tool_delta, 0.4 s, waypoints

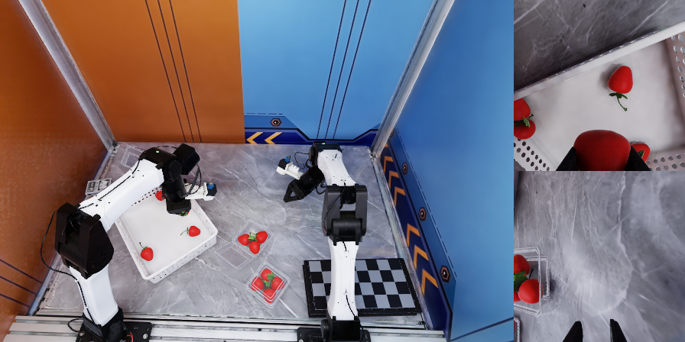R 104 841 570, -58 81 -9, 54 47 70, 22. L -244 775 488, -3 100 7, 25 8 -97, 37. Camera 920, -1 77 64, 100 1 0

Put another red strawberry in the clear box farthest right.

R500500500500500500501 L664559491509514509489
